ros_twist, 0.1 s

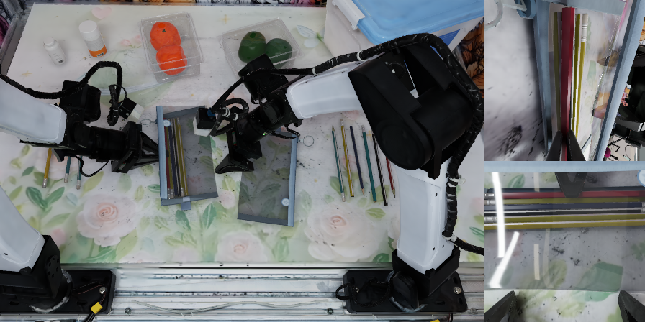R 287 28 14, -9 69 -72, 99 14 0, 90. L 274 146 18, 13 -82 -56, 6 -56 83, 6. Camera -119 -8 704, 48 -2 -88, 0 -100 2

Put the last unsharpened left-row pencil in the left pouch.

right_twist: {linear: {x: 0.001, y: 0.002, z: 0.005}, angular: {x: 0.00, y: 0.00, z: 0.00}}
right_gripper: {position: 0.090}
left_twist: {linear: {x: -0.027, y: -0.001, z: -0.014}, angular: {x: 0.05, y: 0.09, z: -0.05}}
left_gripper: {position: 0.000}
